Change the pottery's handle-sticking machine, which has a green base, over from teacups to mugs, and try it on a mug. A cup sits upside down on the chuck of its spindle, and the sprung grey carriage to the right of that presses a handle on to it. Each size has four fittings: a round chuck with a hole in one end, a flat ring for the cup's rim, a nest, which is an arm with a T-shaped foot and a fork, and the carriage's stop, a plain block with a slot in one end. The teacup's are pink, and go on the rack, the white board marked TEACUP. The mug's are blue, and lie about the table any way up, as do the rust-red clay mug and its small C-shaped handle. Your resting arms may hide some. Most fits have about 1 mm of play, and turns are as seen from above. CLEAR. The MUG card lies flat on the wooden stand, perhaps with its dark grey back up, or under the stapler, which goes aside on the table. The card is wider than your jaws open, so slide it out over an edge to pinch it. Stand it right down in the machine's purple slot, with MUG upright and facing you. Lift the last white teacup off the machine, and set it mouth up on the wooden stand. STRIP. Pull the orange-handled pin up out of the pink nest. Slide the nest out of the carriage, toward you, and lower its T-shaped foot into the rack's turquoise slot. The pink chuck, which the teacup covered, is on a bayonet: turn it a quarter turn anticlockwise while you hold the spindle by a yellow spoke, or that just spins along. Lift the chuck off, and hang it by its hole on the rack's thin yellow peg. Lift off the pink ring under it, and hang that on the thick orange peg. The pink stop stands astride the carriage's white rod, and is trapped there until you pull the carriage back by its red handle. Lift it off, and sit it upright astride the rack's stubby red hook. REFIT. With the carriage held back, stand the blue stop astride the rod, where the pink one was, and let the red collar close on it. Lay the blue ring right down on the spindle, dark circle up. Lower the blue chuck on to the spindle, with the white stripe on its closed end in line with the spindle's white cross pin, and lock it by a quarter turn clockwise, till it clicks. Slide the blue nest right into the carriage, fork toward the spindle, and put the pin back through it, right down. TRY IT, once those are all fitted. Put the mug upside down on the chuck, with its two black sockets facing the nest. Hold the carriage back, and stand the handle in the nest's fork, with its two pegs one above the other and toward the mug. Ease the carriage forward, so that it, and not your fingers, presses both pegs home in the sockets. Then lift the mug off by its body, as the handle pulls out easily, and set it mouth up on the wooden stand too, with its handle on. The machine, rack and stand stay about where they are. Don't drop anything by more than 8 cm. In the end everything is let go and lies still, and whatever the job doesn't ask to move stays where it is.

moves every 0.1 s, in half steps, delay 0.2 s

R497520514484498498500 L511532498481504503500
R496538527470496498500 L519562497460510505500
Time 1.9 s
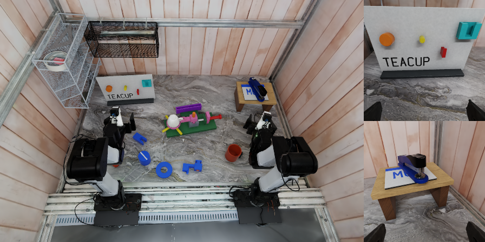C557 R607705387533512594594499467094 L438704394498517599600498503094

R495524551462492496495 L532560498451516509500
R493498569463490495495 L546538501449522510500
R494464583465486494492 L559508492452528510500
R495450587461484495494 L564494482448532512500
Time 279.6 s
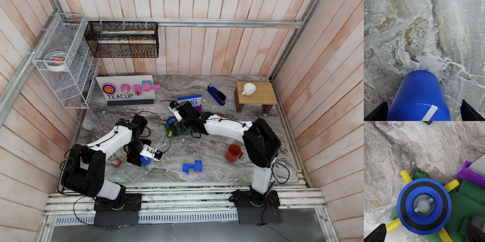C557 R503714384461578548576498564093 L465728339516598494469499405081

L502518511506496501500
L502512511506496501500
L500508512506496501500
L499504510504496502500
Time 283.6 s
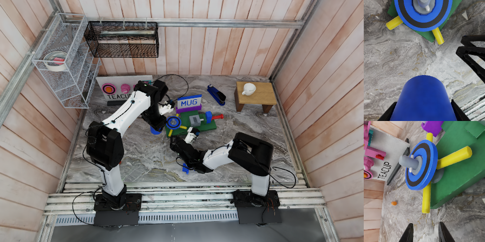C557 R498721366457544579559580488029 L483701372504600502576498435057

R494492509504510509500 L551480574520380501490
R494492506503508505500 L557488575524388496490
R493494504504506502500 L549504564524412496490
R493498504503506501500 L542516554522432497490
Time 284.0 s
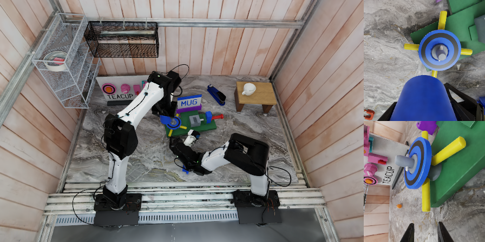C557 R497722366457541581551584484028 L494699386501600509599501486057

R495500503 L516526532516456502490
L500530519511472505490
R503504501 L491516515509482506490
L490502514512490507490
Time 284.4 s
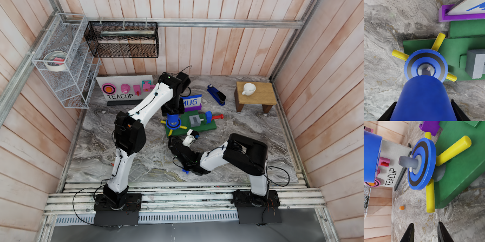C557 R496721367459539582550585484028 L500704391498599511599500516057

L493490519513494506490
L492490517513496506490
L492488517513496506490
L491488515512496507490
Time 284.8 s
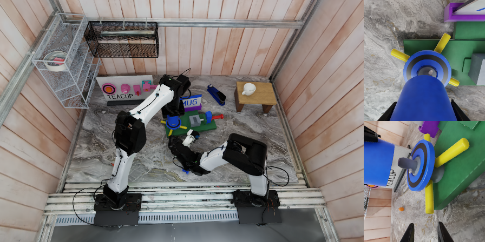C557 R496721367460539583550585484028 L499707391497599510598501520057

L493488512511496505490
L496488508507498503490
L499490506
L499490503
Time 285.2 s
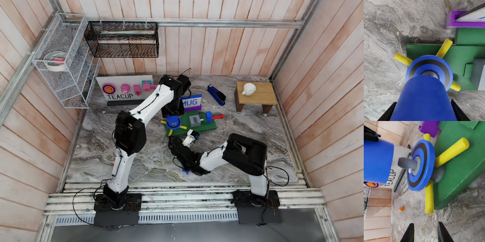C557 R496721367460539583550585484028 L498707392494599513598503522057

L501490502
L501490502
L503490501
L503490501
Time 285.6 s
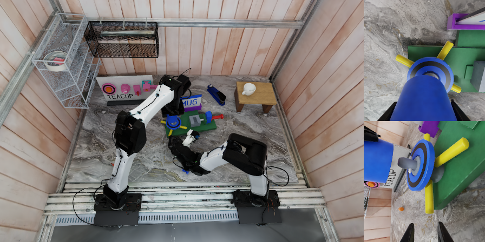C557 R496721367460539583550585484028 L498706392494599514597503522057

L503490501
L502492499
L502494499
hold
hold
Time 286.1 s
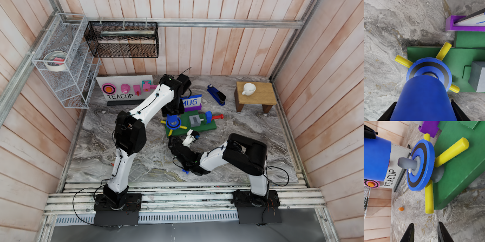C557 R496721367460539583550585484028 L498706393494599515597503522057

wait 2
L506500498501500497490
L511504498499498496490
L511510498
L511516498497498495490
L508522497
L505526497
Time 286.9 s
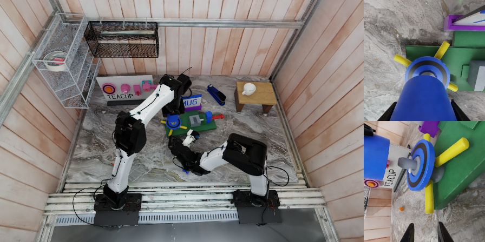C557 R496721367460539583550585484028 L499705393495599515597502522057

L502526496
L502520496
L501516497
L499516496
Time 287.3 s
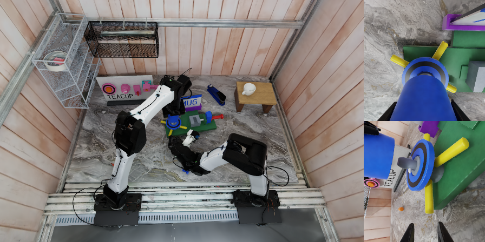C557 R496721367459539583550585484028 L500707393496599515597500523057

L499516496
L499516496
L499512496
L501508497
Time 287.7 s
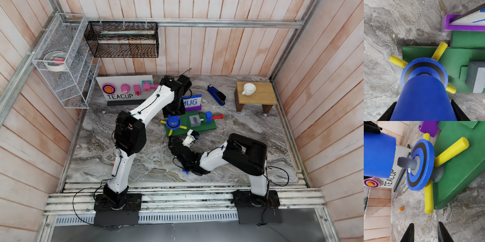C557 R496721367459539582550585484028 L500707393496599515597500523057

L499506498
hold
hold
hold
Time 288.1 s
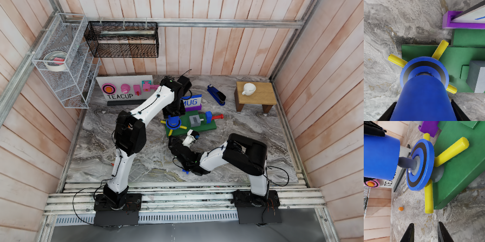C557 R496721367459539582550585484028 L500708392497599514597500523057

hold
L498504501
L499506503
L499510503
L501510502
L501510502
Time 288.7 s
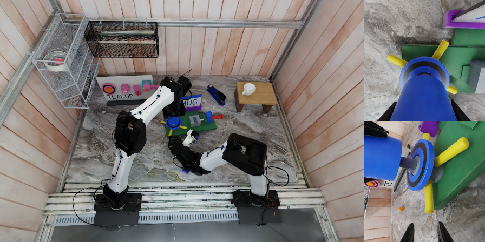C557 R496721367459539582550585484028 L500709392497599514597500523057

L501506502
L501504502
hold
hold
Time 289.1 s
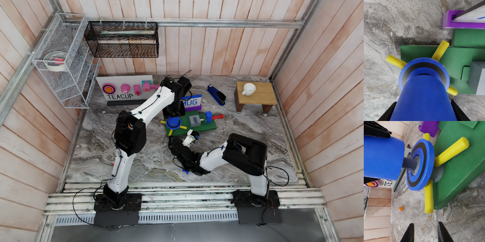C557 R496721367459539582550585484028 L500709393497599514597500523057

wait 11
L498506501
L498510501
L500518500
L500520500
L501522502
L501520502
L501516502
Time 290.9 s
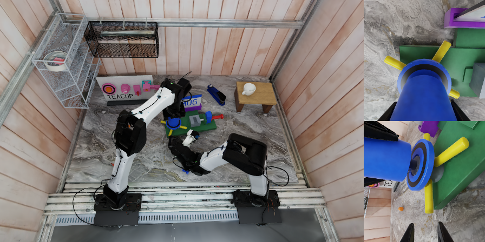C557 R496721367459539582550585484028 L500712392496599514597500523057

L501514502
L501514502
L501516502
L501510502
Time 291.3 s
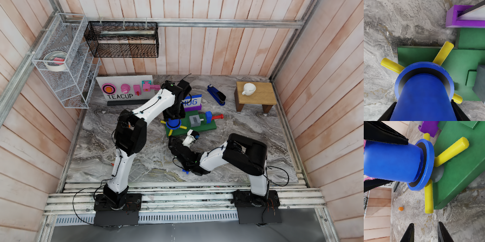C557 R496721367459539582550585484028 L500715392496599514597500523057

L501506502
L501506502
L500506500
L498506501
L500506500
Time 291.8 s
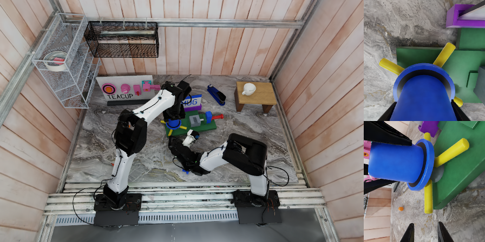C557 R496721367459539582550585484028 L500716392497599514597500523057

L500506500
L500506500
L498506501
R495506511498500501500 L500506500
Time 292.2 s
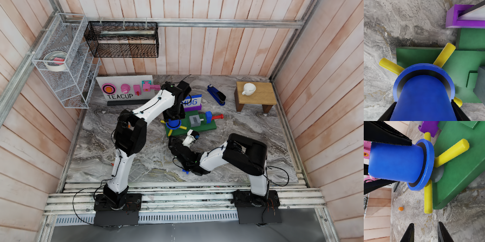C557 R496721367459540582550585484028 L500716392497599514597500523057

R489514519497502502500 L500506500
R489512519 L500506500
R485506524499502506500 L498506501
R489500527498504508500 L500506500
R488498529498504508500 L500506500
R490498528500504507500 L500506500
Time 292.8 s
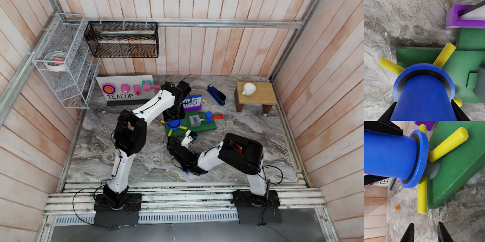C557 R494725367459542581552584483028 L500716392497599514597500523057

R489496527500502507500 L500506500
R490496525500502507500 L500506500
R490494525500502507500 L500506500
R490494525503502508500 L500506500
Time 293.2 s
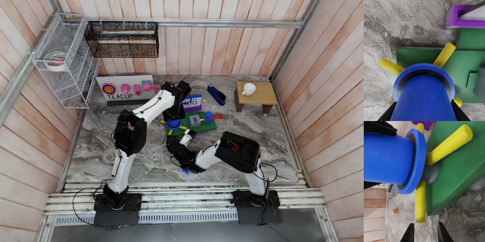C557 R493727370460542581551584482028 L500716392497599514597500523057

R492490520503502508500 L500506500
R494490516503502508500 L500506500
R494488513502502506500 L500506500
R494486513502502506500 L500506500
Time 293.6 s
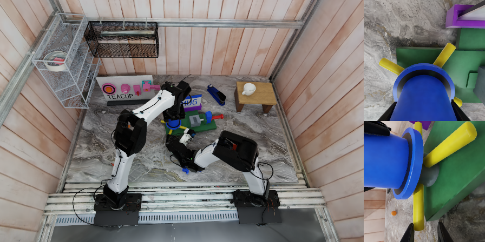C557 R493728372459542581551584481028 L500716392497599514597500523057

R497486514502502506500 L500506500
R497488514502502506500 L500506500
R498490511 L500506500
R497490507 L498506501
R497494502 L498506501
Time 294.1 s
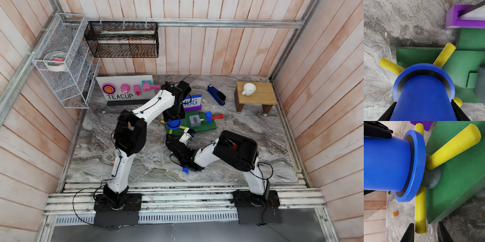C557 R492727373460542581550585481028 L500716392497599514597500523057

R498496501 L500506500
L500506500
L500506500
L500506500
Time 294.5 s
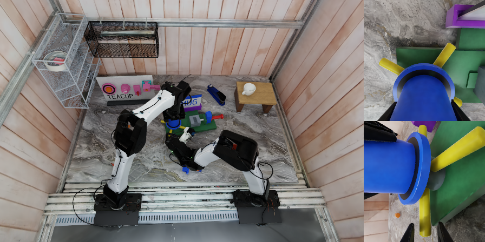C557 R492726373459541582549585482028 L500716392497599514597500523057

R500500500500500500472 L500506500
R500500500500500500472 L500506500
R500500500500500500488 L500506500
R500500500500500500488 L500506500
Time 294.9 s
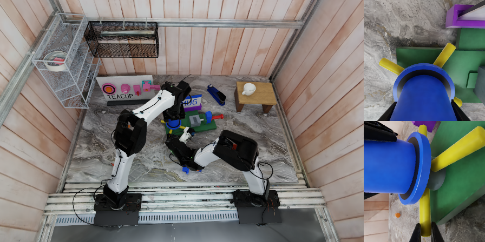C557 R492726373459541582549586482013 L500716392497599514597500523057

R500500500500500500488 L500506500
L500506500
L500506500
L500506500
L500506500
L500506500
L500506500
L500506500
L500506500
L498506501498514501490
L500506500498528501490
L500506500498548501490
L502506499500562500490
L503506498499572498490
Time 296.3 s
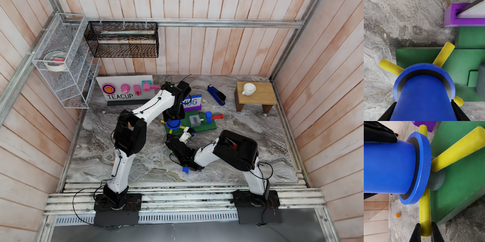C557 R492726373459541582549585482013 L500716392497599515599501514057

L502506499497576499490
L502506499497578499490
L502506499497580499490
L502506499497580499490
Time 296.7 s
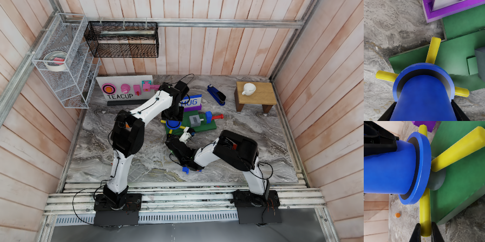C557 R492726373459541582549585482013 L501716392502599515599500486057

L503506498497580499490
L503506498497580499490
L502506499497580499490
L502506499497580499490
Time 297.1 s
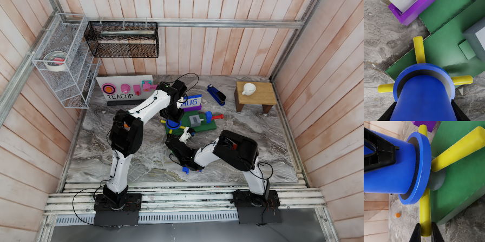C557 R492726373459541582549585482013 L502716391508599513586500448057

L501506497497580499490
L502504499496580501490
L502504499496580501490
L500506500496580501490
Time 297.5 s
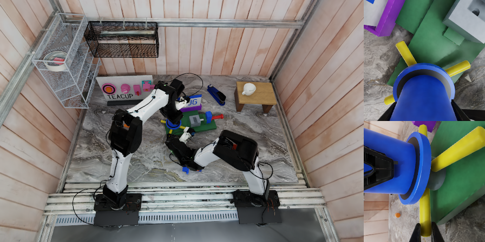C557 R492726373459541582549585482013 L502716389512599510565500424057

L501506497496582501490
L501506497496574501490
L501504497497566499490
L499506498496546498490
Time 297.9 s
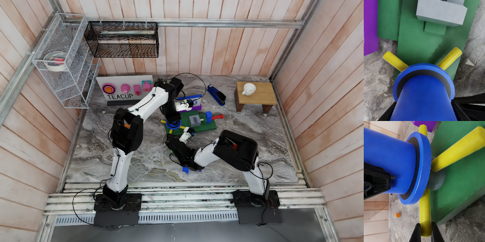C557 R492726373459541582549585482013 L501716388514599504534499406057

L499506498496528498490
L500504500494516499490
L500504500494510499490
L500506500494510499490
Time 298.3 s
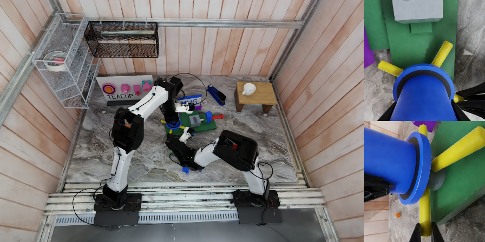C557 R492726373459541582549585482013 L501716388515599502515500401057

L500504500494508499490
L500504500497508499490
L499506498497506499490
L499506498
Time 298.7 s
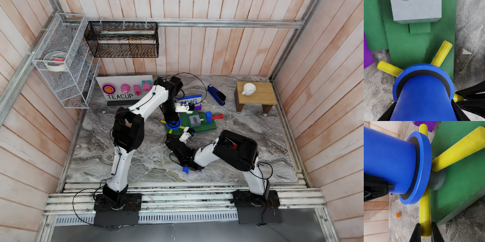C557 R492726373459541582548586482013 L501716388515599500514498401057

L500504500
L500504500
L500504500
R504500499502502499514 L500504500500502500516
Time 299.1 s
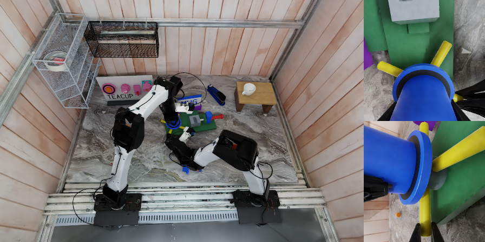C557 R492726373458541581548586482013 L501716388515599500512498401057

R504500499502502499509 L500504500500502500516
R504500499502502499507 L500504500500500500515
R504502499 L502496499
R506502501 L503488498502494499500
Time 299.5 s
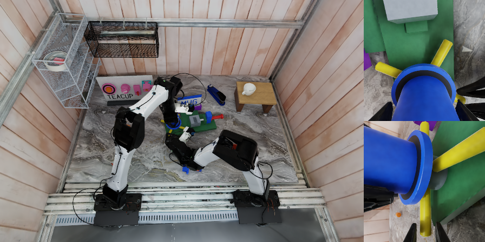C557 R491726374458541581548586482022 L501717388515599498508497400071

R506502501 L503488498502494499500
R504504499 L502488496502494499500
R518500481499502496500 L492472484494494502500
R531494463498504494500 L481456472489496505500
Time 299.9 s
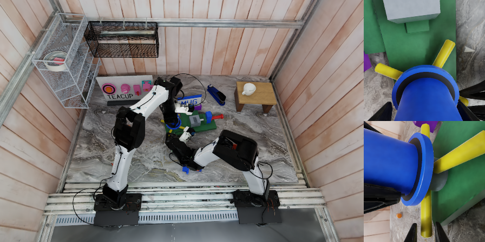C557 R492726374459540582548586482021 L501718388515599499509497400071

R535488434498492482500 L481428479492498503500
R529480406499476472500 L486410490498498501500
R528482415500456452507 L491414504503498498500
R531488439504442437507 L491430508505498497500
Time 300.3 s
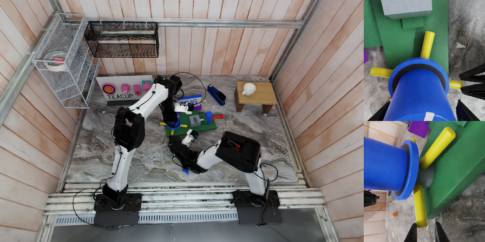C557 R497726366460543581553583482021 L500711387514599497510496401071

R543498464505428425513 L490464499
R555510474506416415509 L491488494
R564512470508404414514 L493502493495502503500
R564508455508394418510 L497500495
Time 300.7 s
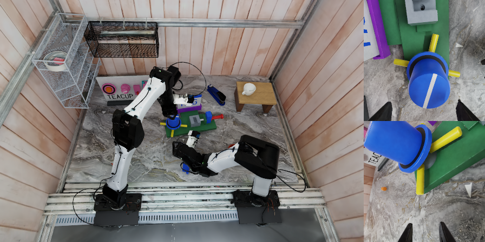C557 R504723360454554570578563502036 L499702389516599501511499401071

R564504434509384427515
R565502421512376435511
R564498405516370449516
R565494395520366461511 L498506501
